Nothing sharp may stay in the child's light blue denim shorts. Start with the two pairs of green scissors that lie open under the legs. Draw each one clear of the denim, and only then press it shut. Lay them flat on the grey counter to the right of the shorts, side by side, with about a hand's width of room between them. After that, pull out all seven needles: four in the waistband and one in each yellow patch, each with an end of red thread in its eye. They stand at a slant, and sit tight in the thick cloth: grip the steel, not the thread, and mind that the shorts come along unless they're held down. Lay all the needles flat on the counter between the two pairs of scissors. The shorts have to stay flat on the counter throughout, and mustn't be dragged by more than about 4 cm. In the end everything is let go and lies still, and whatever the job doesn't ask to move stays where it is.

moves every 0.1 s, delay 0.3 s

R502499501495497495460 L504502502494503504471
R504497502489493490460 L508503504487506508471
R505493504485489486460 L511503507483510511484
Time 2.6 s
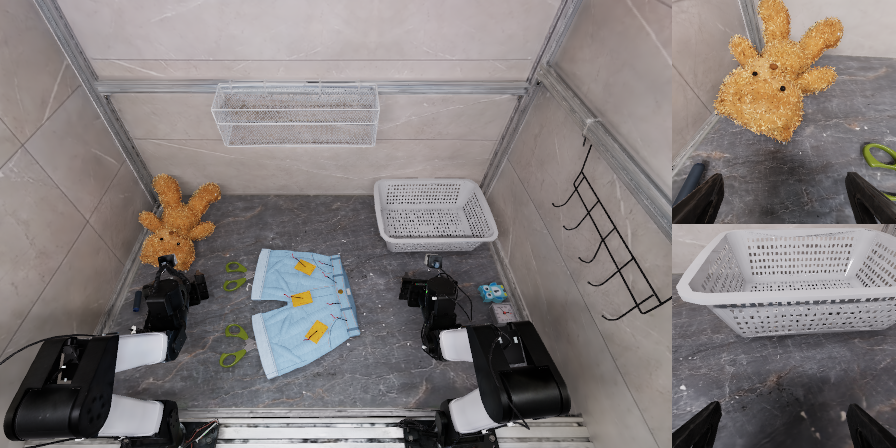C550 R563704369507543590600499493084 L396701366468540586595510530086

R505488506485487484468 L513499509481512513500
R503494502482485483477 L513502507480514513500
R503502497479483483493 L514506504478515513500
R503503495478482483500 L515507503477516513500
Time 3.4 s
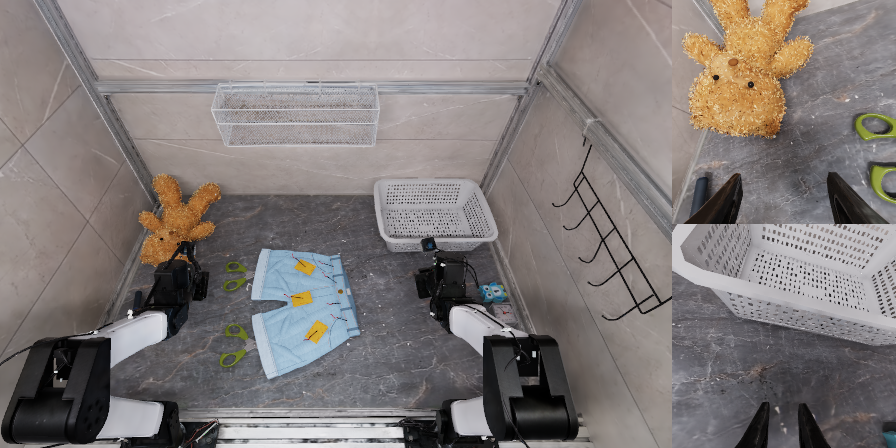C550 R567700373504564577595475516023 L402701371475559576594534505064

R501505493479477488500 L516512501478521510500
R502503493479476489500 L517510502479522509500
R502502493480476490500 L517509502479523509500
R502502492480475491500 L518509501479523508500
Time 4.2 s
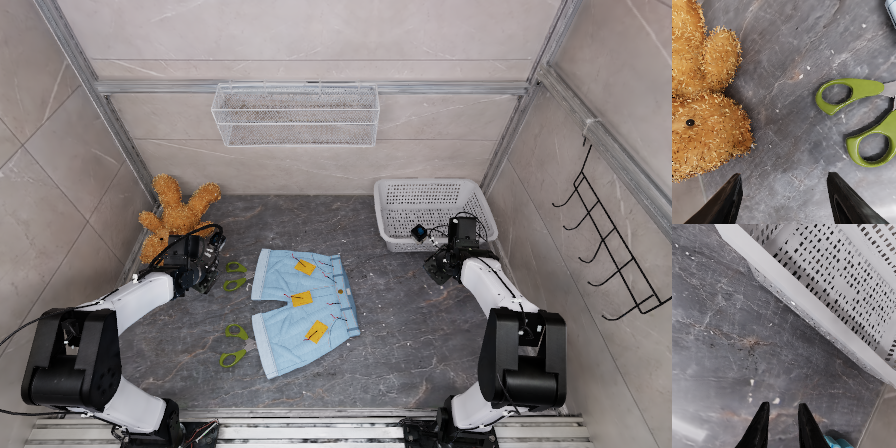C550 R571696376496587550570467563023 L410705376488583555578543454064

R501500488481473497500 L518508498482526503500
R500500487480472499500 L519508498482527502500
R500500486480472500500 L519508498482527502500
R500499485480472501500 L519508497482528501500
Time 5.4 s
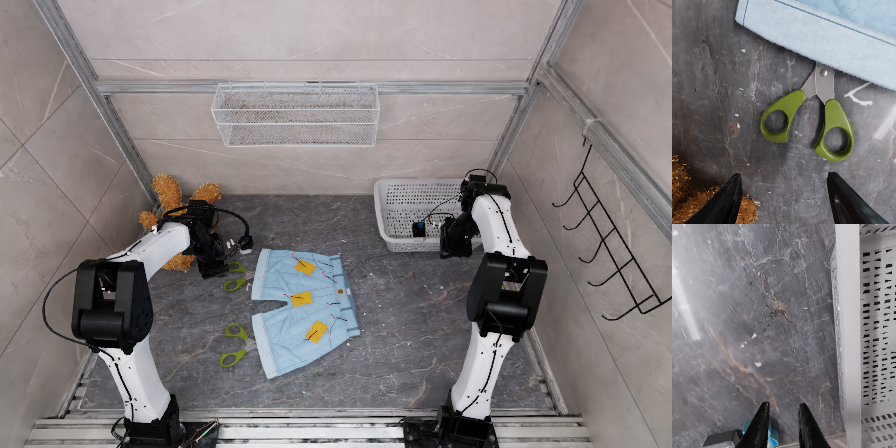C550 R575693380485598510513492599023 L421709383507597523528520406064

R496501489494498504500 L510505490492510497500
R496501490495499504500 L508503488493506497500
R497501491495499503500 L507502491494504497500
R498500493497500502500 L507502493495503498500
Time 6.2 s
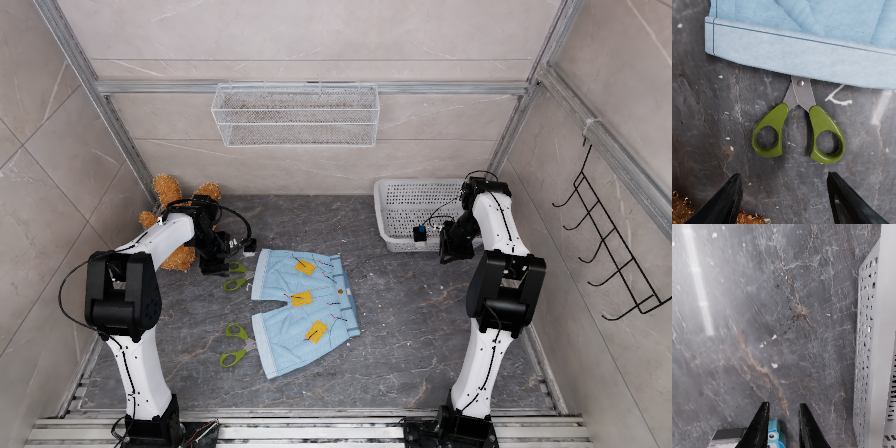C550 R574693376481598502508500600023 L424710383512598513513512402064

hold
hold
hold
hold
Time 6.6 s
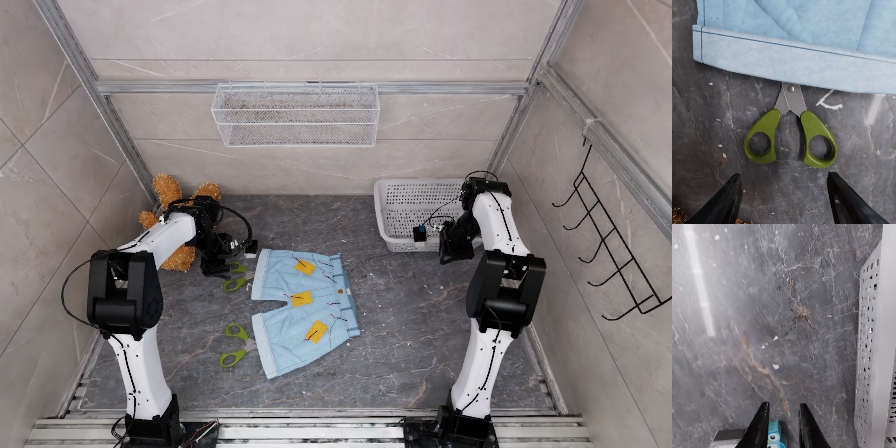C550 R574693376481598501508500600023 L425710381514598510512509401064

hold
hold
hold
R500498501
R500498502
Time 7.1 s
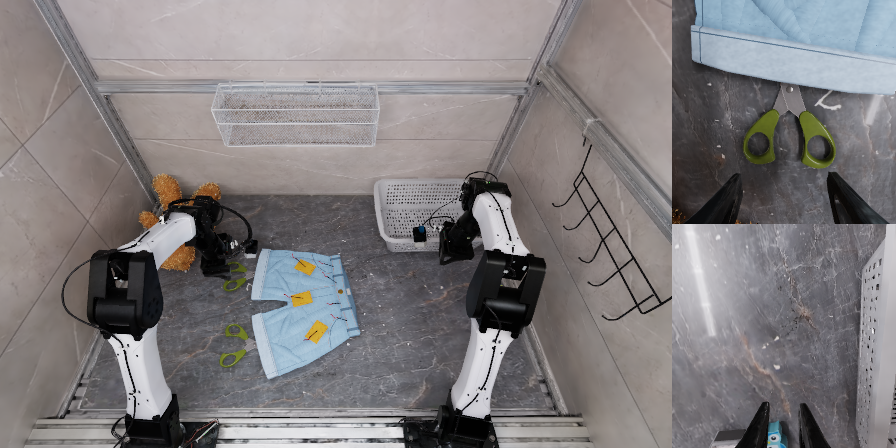C550 R574693375481598501508501600023 L425710381514598510512509401064

R500498502
R500498501 L499509501498500501500
R500498501 L500517500496500501500
L500522500495500501500
L500522499495501501500
L500517500496501501500
L500512501
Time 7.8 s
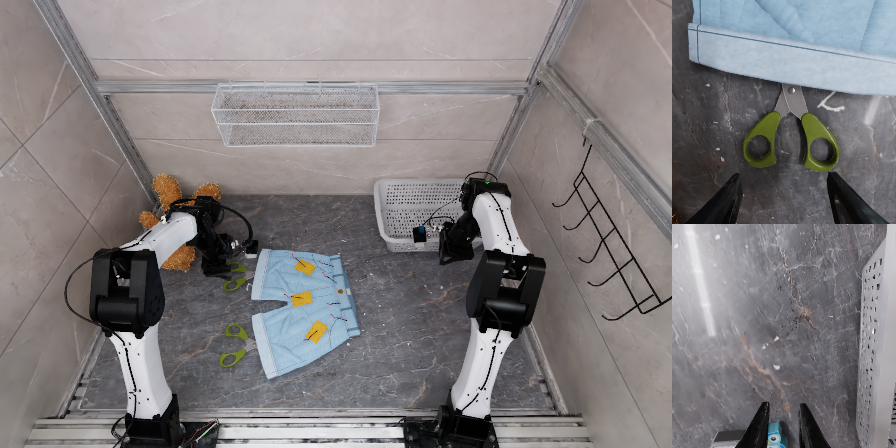C550 R574694375481598501508501600023 L425714382514599507512506401064

L500510501498501501500
L500510500
L500511501498501501500
L500512500
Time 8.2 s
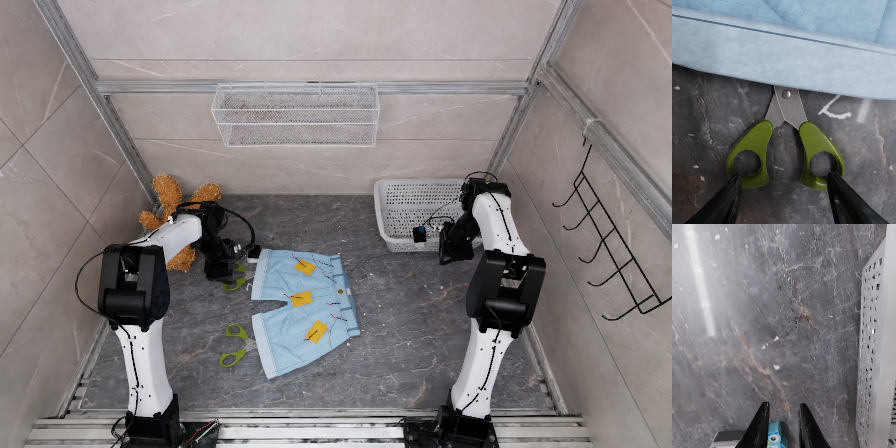C550 R574694375481598501508501600023 L425718381514599503512502401064

L500510500498501501500
L500506500
L500504500
L500502500
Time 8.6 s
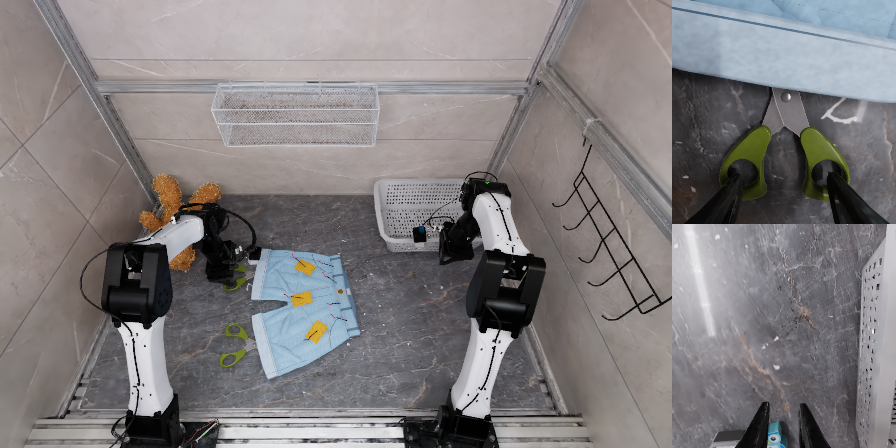C550 R574694375481598501508500600023 L425721381514599501512499401064

L500502499
L500503499
L500503498
L499502498
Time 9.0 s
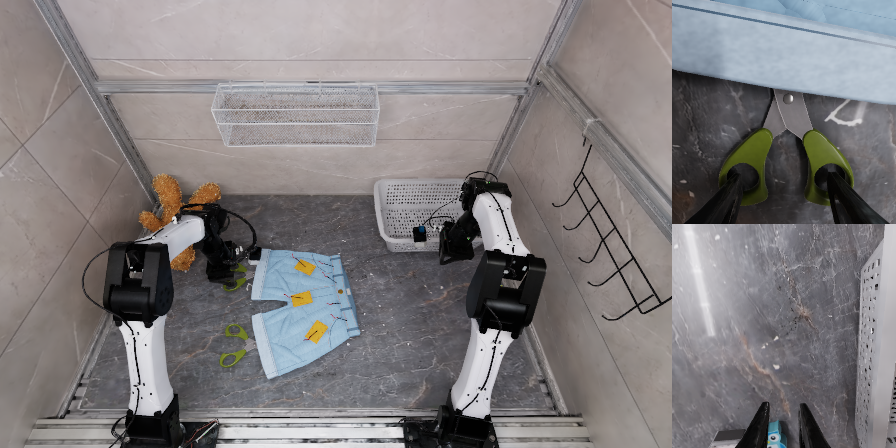C550 R574693375481598502509500600023 L425722382514599501512499401064

L499501499
L498501499
hold
hold
L491500496500498500500
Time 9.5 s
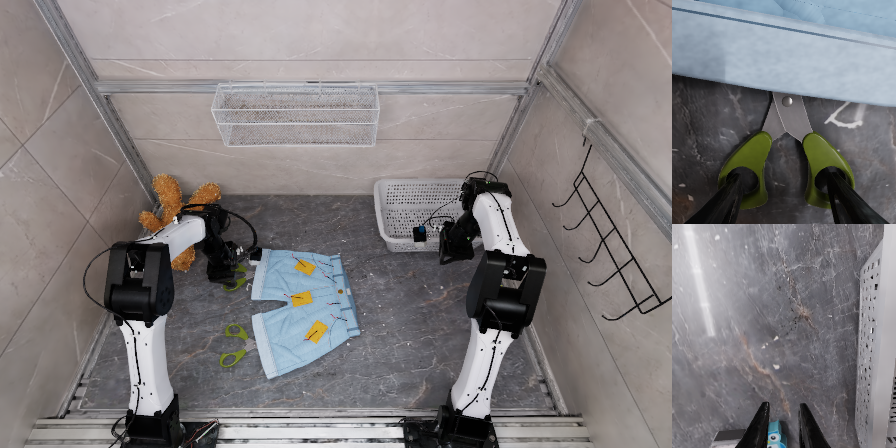C550 R574693375481598502509500600023 L425722382513599501511499401064

L483500493
L474500488500493500500
L467499486501489500500
L461497481500486501500
L460497479500484501500
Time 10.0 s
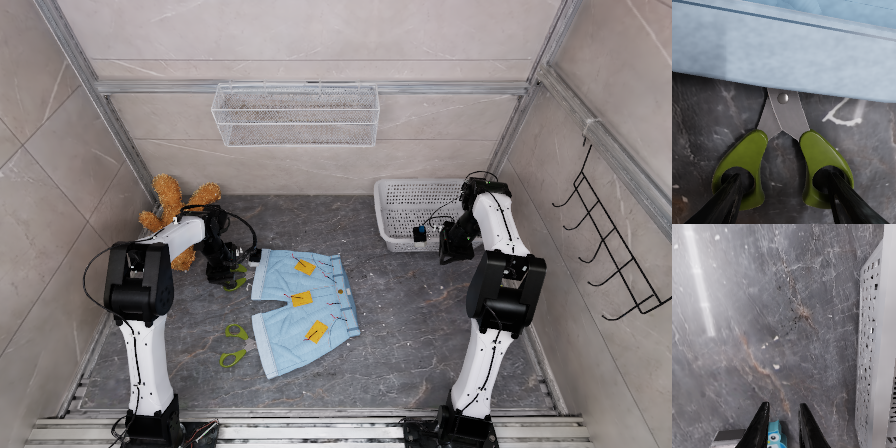C550 R574693375481598502509500600023 L424723381514599500511499401064

L462497478500484501500
L464497476500483501500
L469497479500485501500
L473497481501487501500
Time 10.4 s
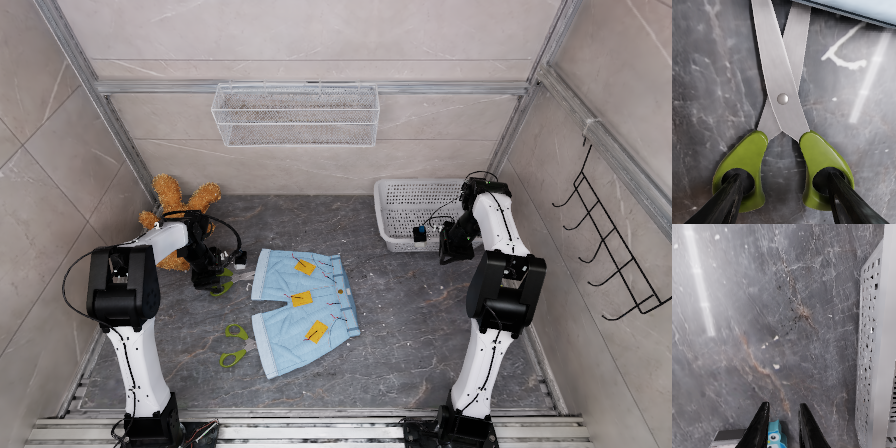C550 R574693375481598502509500600023 L413723375514599502523499403064

L483499487501491501500
L490501491501494501500
L494500495500495501460
L495500495500496501460
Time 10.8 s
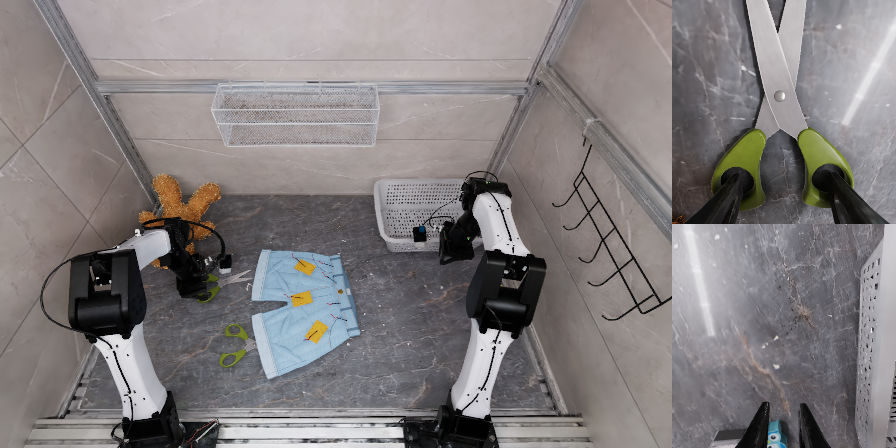C550 R574693375481598502509500600023 L405723370513599503533499406064

L495500494499496500460
L496500494500496500475
L496500494500496500479
L496500494499496500479
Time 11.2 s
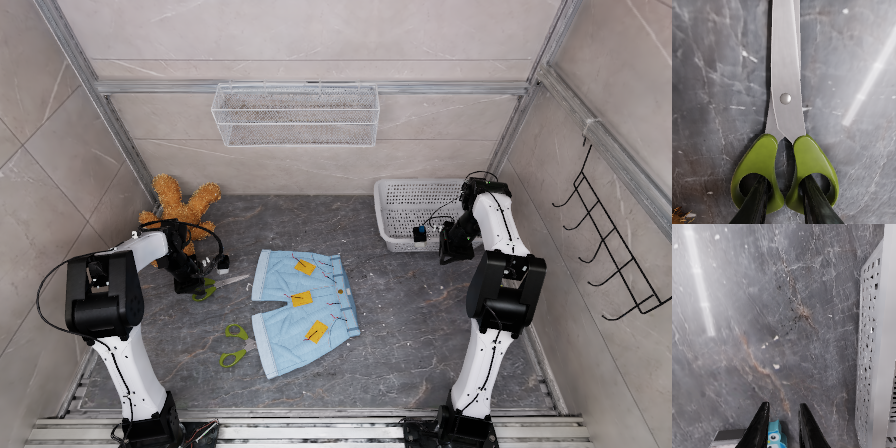C550 R574693375481598502509500600023 L404723371512599504534500406021

L497500495499498500479
L498485497
L499471497
L499457498
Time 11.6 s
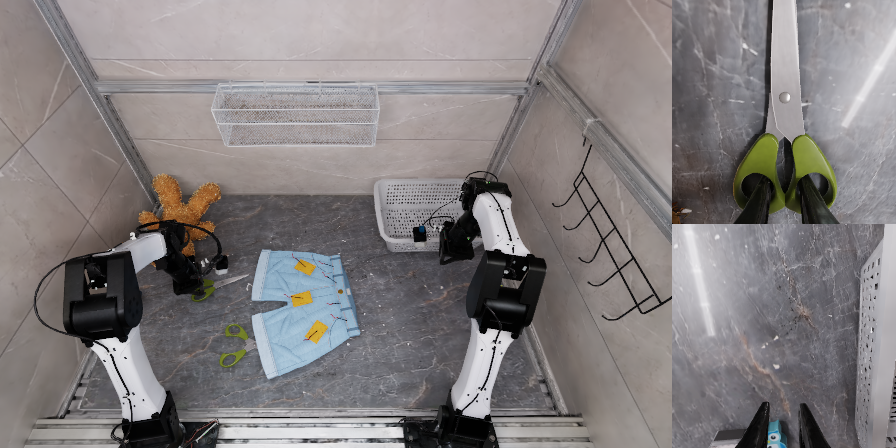C550 R574693375481598502509500600023 L403723370513599505537500407021

L501444505
L501453508505500500490
L502468505504501500490
L503484501
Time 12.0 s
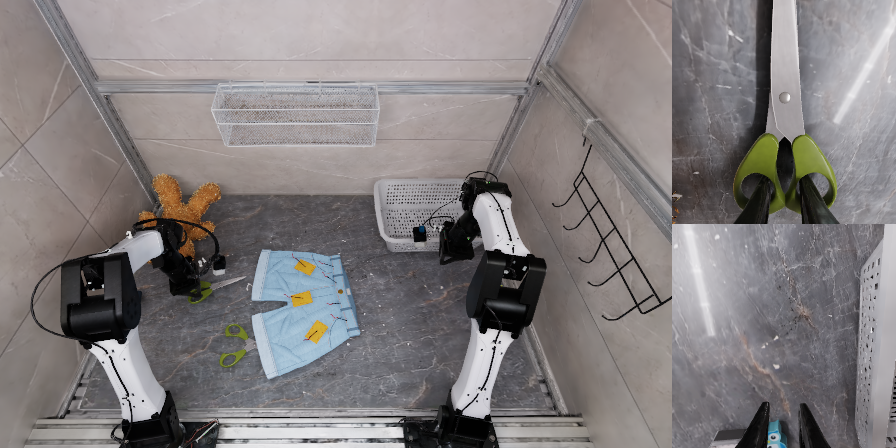C550 R574693375481598502509500600023 L402714368512599502538497407021

L503490503
L502490506
L502490508503501499490
L502491508503501499490
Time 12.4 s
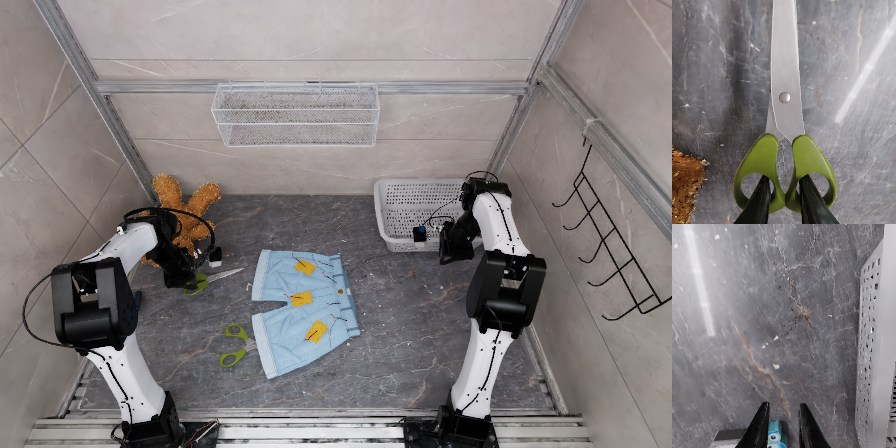C550 R574693375481598502509500600023 L403711367512599502538497407021

L502492508503501500490
L502496504
L502498501
L502499501
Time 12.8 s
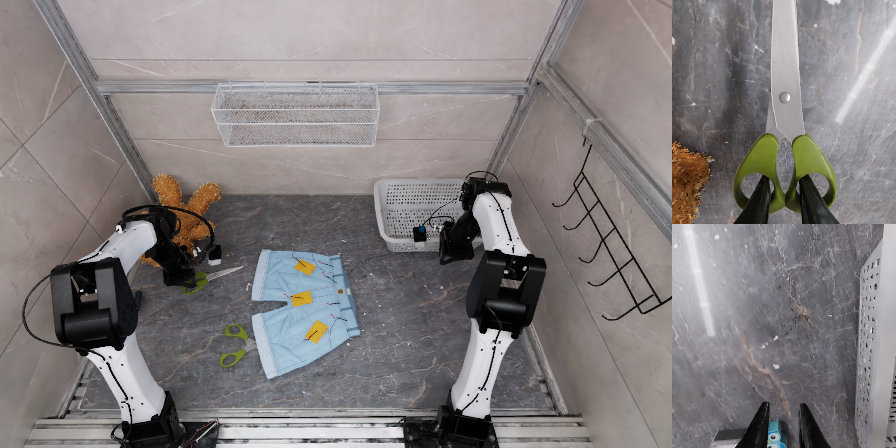C550 R574693375481598502509500600023 L402709369512599504538499407021

L501499501
L501499501
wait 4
L514496495501501499490
L528494489501502499490
L537493484500503499490
L542497480499503498490
L540500479
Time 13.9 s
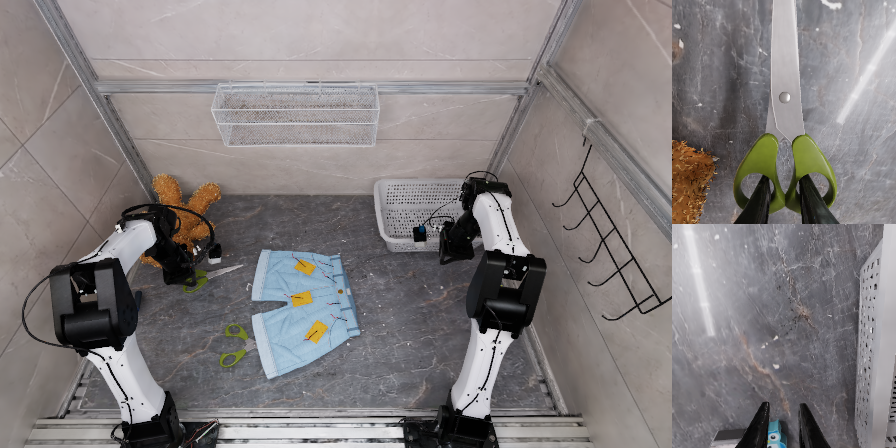C550 R574693375481598502509500600023 L405707368512599505537500407021

L539502477497500498490
L540501479498500499490
L540500479498500499490
L539501479498500499490
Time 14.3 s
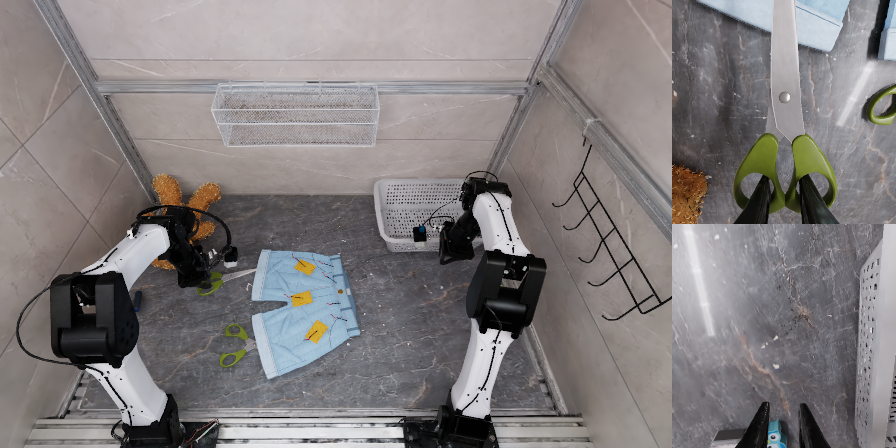C550 R574693375481598502509500600023 L420703362514599505530501405021

L538502479
L538504479498499499490
L538504479498499499490
L538506479499499499490
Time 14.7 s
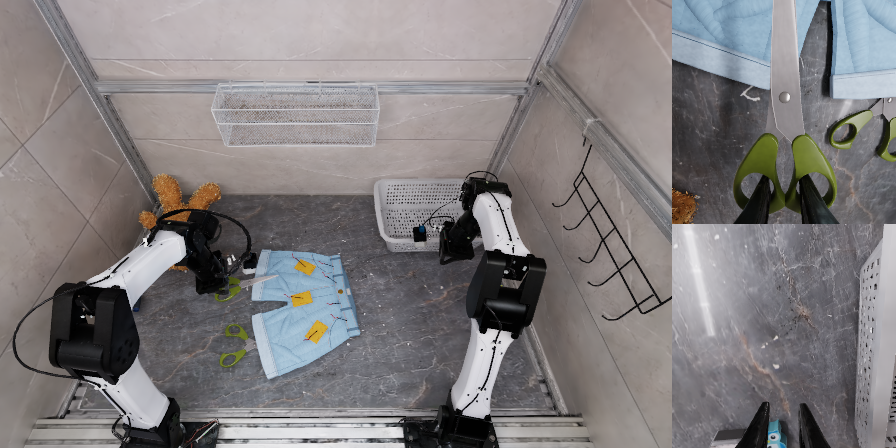C550 R574693375481598502509500600023 L432701357515599505527501404021

L539507480499499499490
L538507481
L538508483499499500490
L538508483499499500490
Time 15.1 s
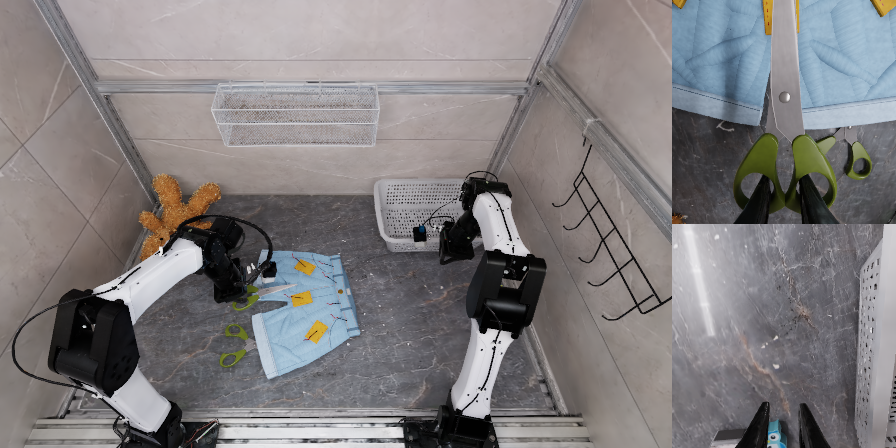C550 R574693375481598502509500600023 L447700349516599504522500403021

L537508483500499500490
L538508484
L538509485500498500490
L538509487501498501490
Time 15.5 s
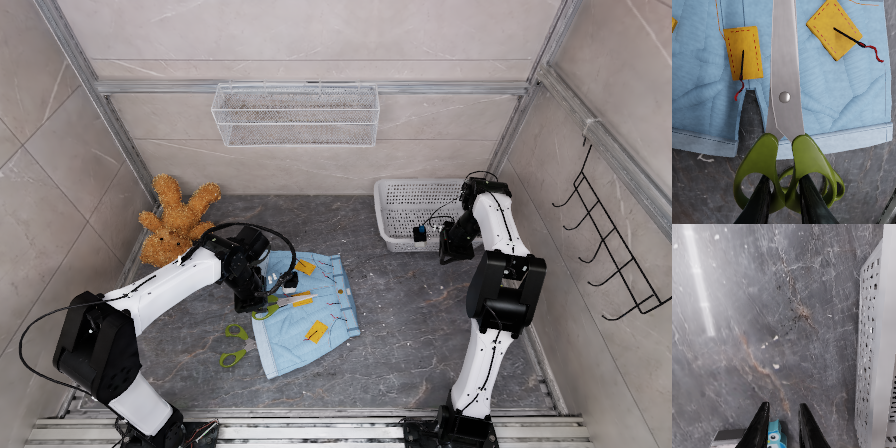C550 R574693375481598502509500600023 L461699343518598502518499402021

L538509489501499501490
L540509491
L540509493502498501490
L541510493502498501490
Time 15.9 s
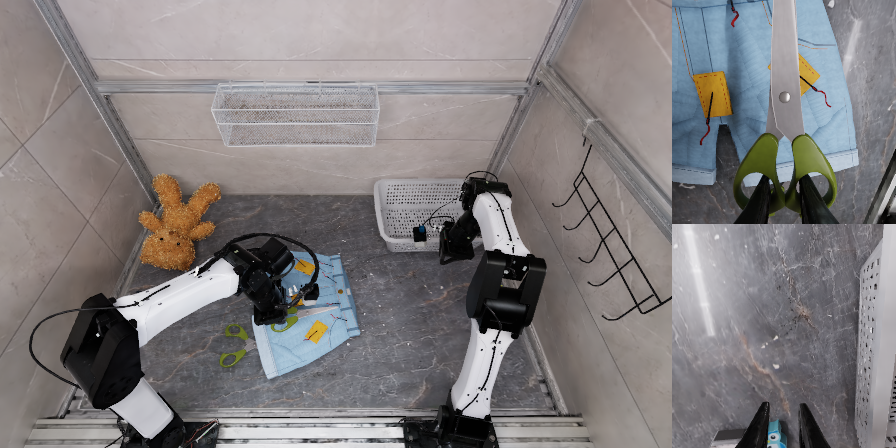C550 R574693375481598502509500600023 L472699336519598501516498401021

L541510492503499501490
L541510492503499501490
L542510492503499501490
L542510492503499501490
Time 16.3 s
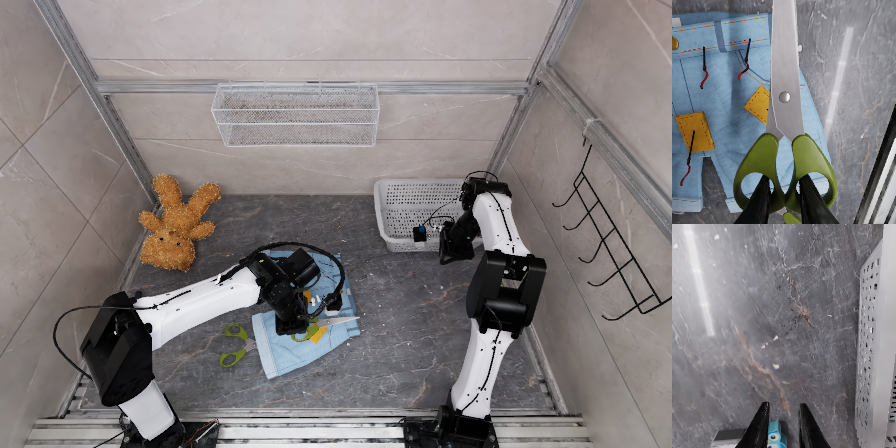C550 R574693375481598502509500600023 L487699330521598501512498401021

L542511492503499501490
L542512491503499501490
L542512491503499502490
L541512491502499502490
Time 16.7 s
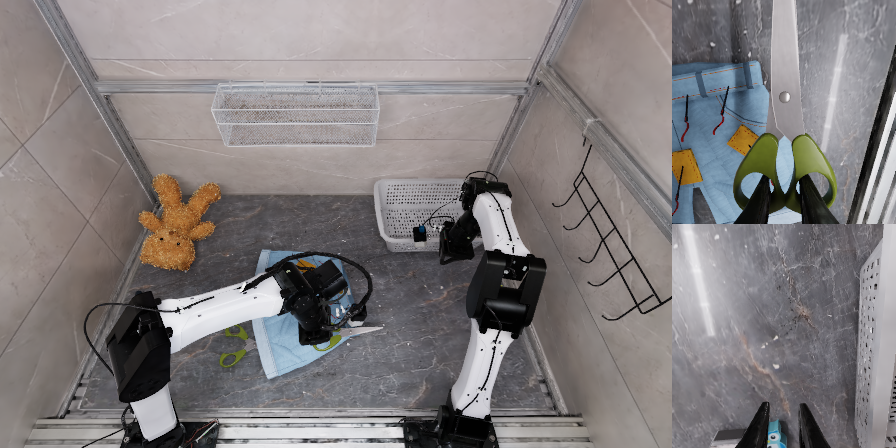C550 R574693375481598502509500600023 L498699325522598501509499400021

L540514490502499502490
L538517489502498503490
L537520488502498504490
L537525488502498504490
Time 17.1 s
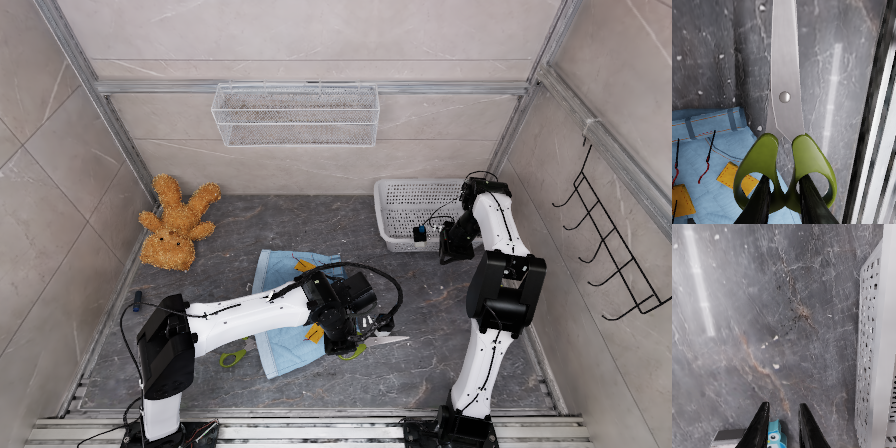C550 R574693375481598502509500600023 L514698319524597501505500400021

L535530489502497504490
L533533490502496504490
L525542494501496507490
L519550497501496509490
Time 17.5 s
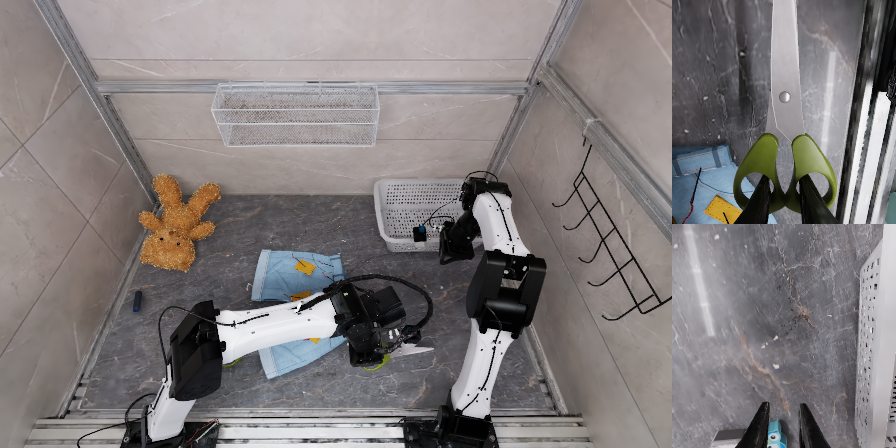C550 R574693375481598502509500600023 L526701314525597501504500400021

L512554500501497511490
L505550502501497510490
L501544502501498509490
L498532503502498507490
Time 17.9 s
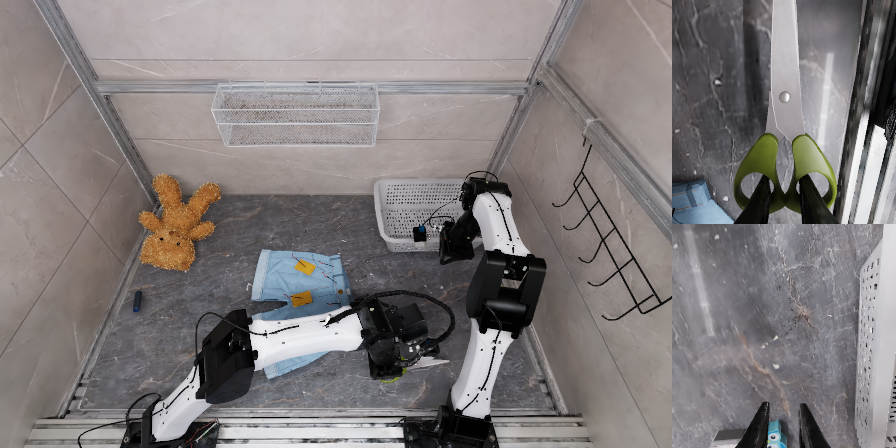C550 R574693375481598502509500600023 L534711311520598499505498400021

L500524504502498505490
L500520504503498504514
L499518504503499504509
L499519503503499504507
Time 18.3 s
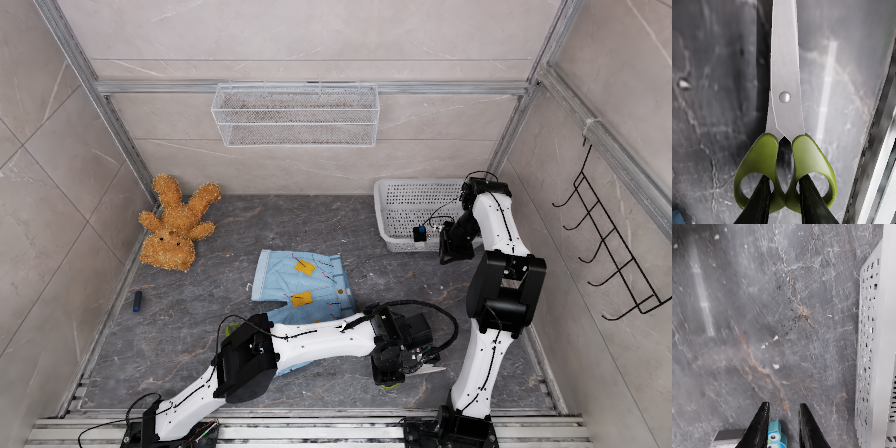C550 R574693375481598502509500600023 L534718311515599498506497400021

L498519503503499504500
L498519503502499504500
L498518502502499504500
L499513502
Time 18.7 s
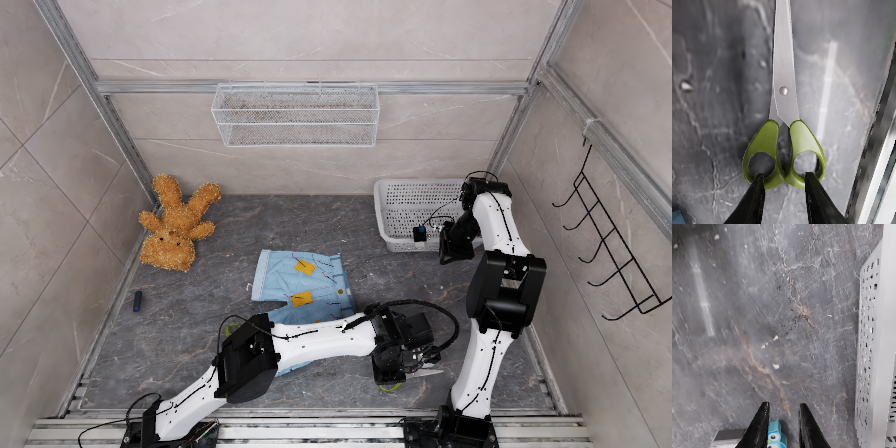C550 R574693375481598502509500600023 L534718311515599499506498400029

L501494502
L503476501
L493458502501500498500
L480447502501500498500
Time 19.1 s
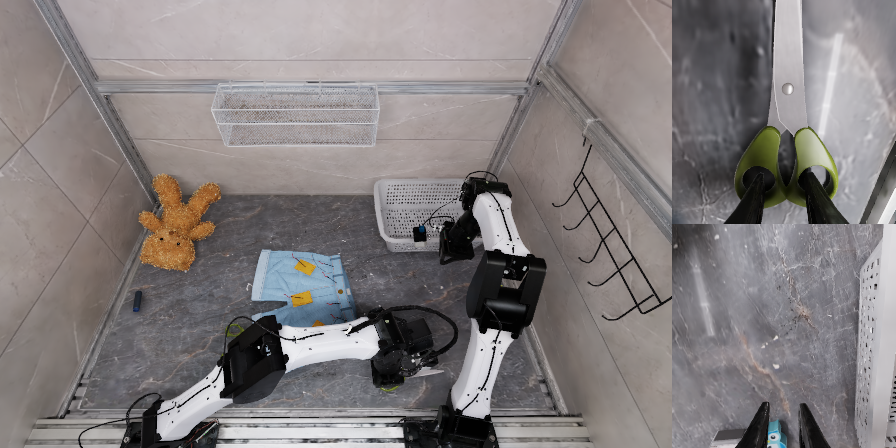C550 R574693375481598502509500600023 L533723311511599500507499400029

L463452503502500499500
L454454506503500498500
L453463509503501497500
L454476513503501496500
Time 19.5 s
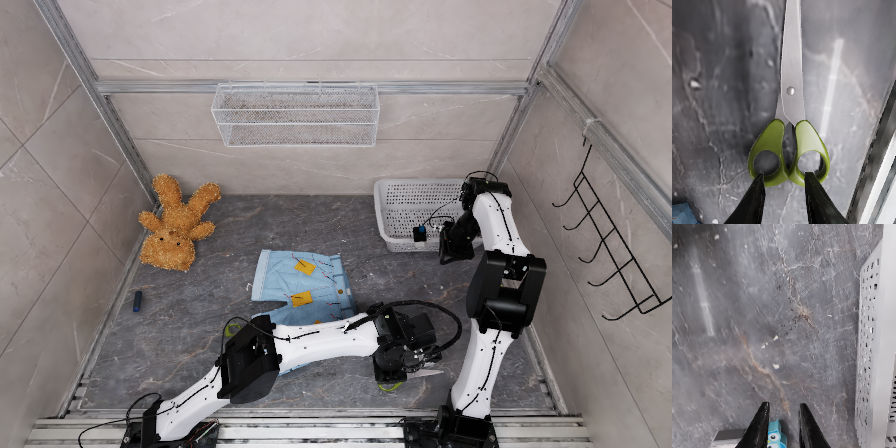C550 R574693375481598502509500600023 L529712311512599502507501400029

L456485515504501495500
L457488513504502494500
L460487513505502493540
L461486514505502492540
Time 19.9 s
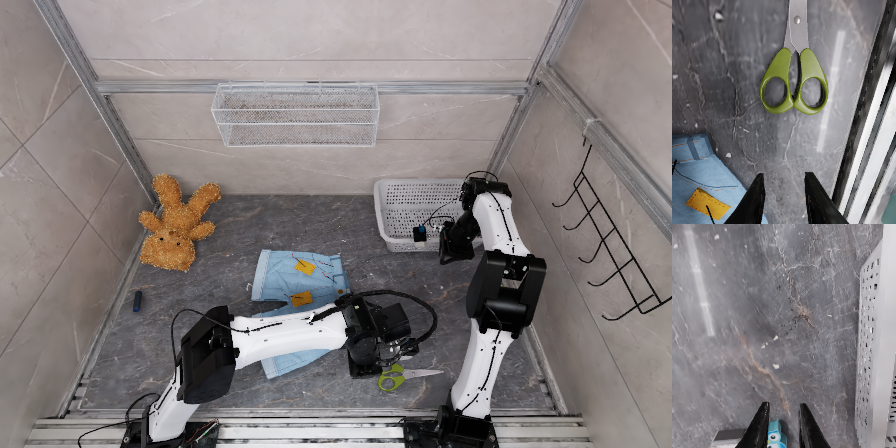C550 R574693375481598502509500600023 L515706313512599503509502400029

L461488514505502492528
L460490513505503493507
L459491512505503493500
L460492511505503494500
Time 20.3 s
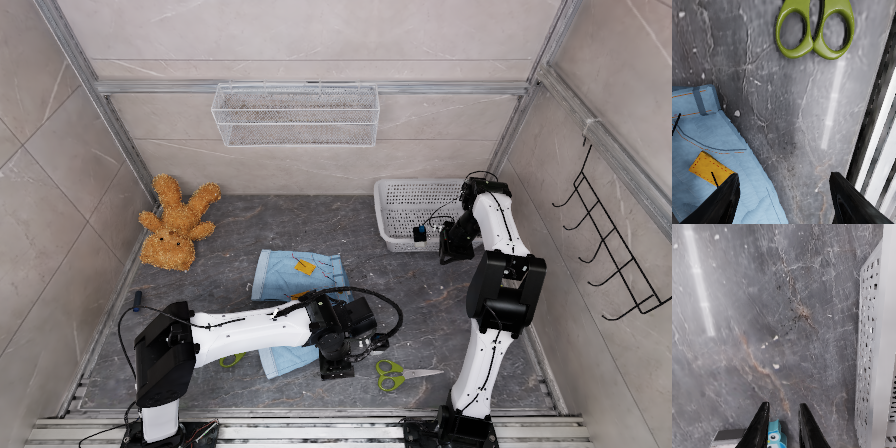C550 R574693375481598502509500600023 L499705316515599506510505401073

L459492511505503494500
L459493511505503494500
L458494510505504494500
L457495509505504494500
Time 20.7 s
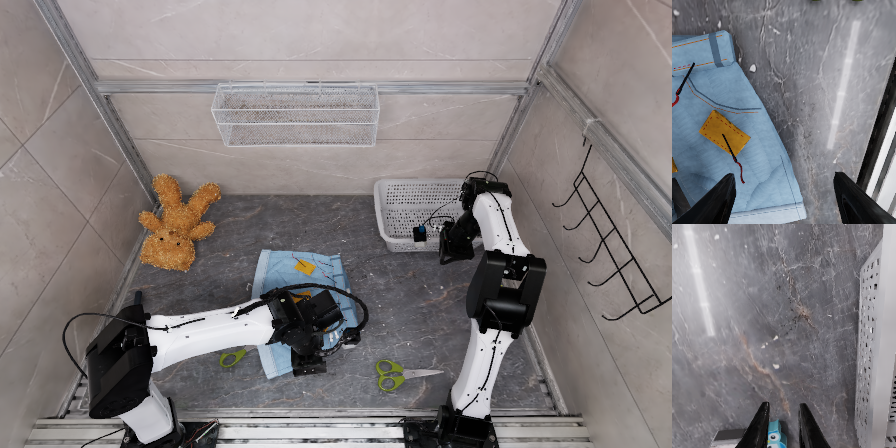C550 R574693375481598502509500600023 L485704319518598510510508401074

L458495508504505494500
L459496506504505494500
L460499505503505494500
L460502503503506495500
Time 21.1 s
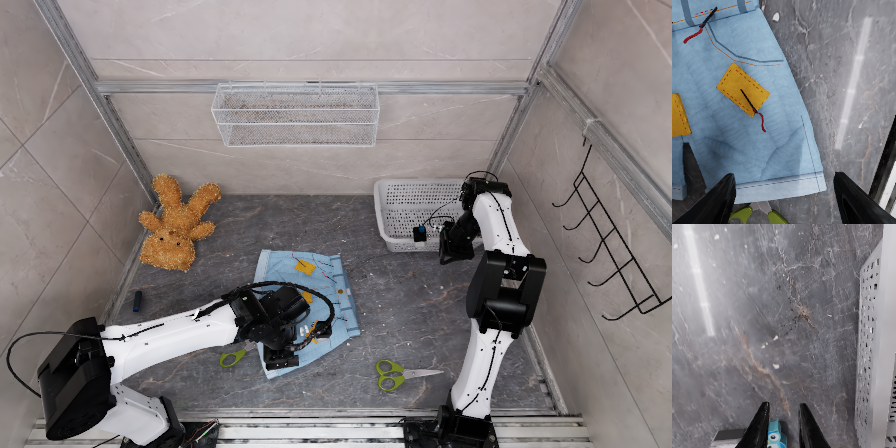C550 R574693375481598502509500600023 L470704323521597515512512401074

L461504503503506495500
L462506503503506495500
L463507502503507494500
L467507502503507494500
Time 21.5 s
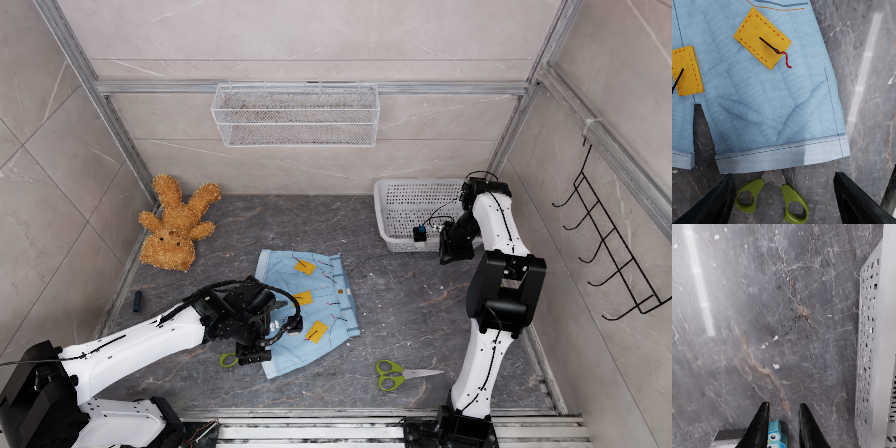C550 R574693375481598502509500600023 L456705326523596518513515402074

L478505500503508494500
L485503499503508494500
L488503498503508495500
L488503498503506495500
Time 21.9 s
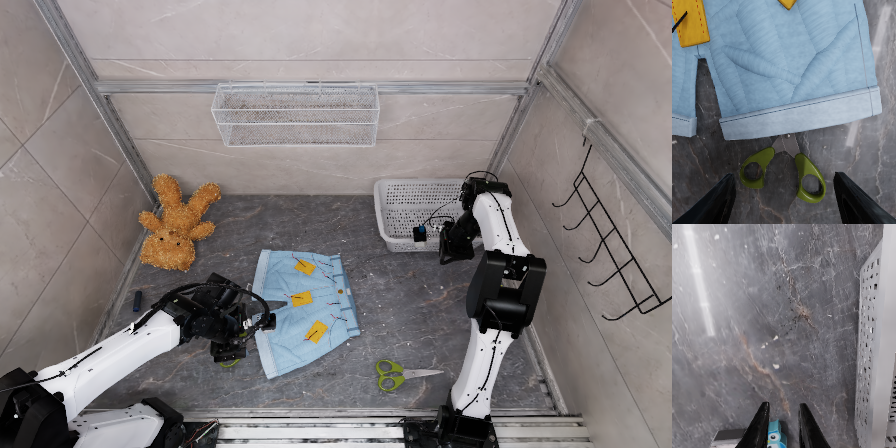C550 R574693375481598502509500600023 L444707328524595519515516402074

L490503497503506495500
L493502497502506495500
L495501497502505495500
L496501497502505495500
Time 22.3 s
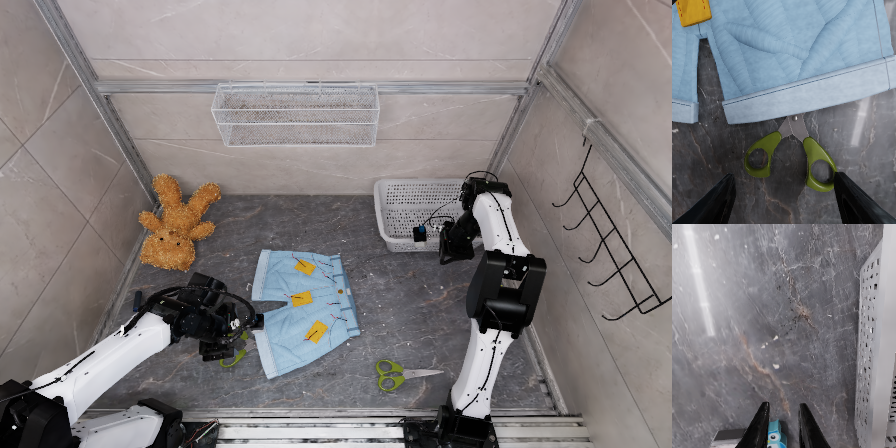C550 R574693375481598502509500600023 L439708329526595520512517402074

L496502496502504495500
L495502496502504495500
L497501496502504496500
L501500496502504496500
